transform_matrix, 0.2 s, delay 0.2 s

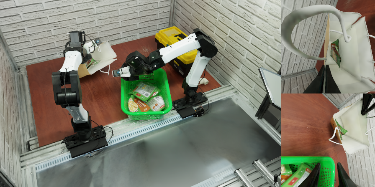R 205 21 185, 70 44 -56, 66 -12 74, 39. L 366 177 257, 77 -28 -58, -64 -31 -70, 2. Camera -738 326 1025, 64 -28 -71, -40 -92 0
right matrix: -0.254 0.662 0.705 0.205 0.892 -0.122 0.436 0.021 0.375 0.739 -0.560 0.185; gripper: 0.039
left matrix: -0.018 -0.642 0.766 0.366 -0.908 -0.310 -0.281 0.177 0.418 -0.701 -0.578 0.257; gripper: 0.002

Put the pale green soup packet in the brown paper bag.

right matrix: 0.131 0.612 0.780 0.168 0.881 -0.433 0.192 -0.021 0.455 0.662 -0.596 0.165; gripper: 0.040
left matrix: -0.017 -0.643 0.766 0.366 -0.908 -0.311 -0.281 0.177 0.418 -0.701 -0.578 0.257; gripper: 0.000
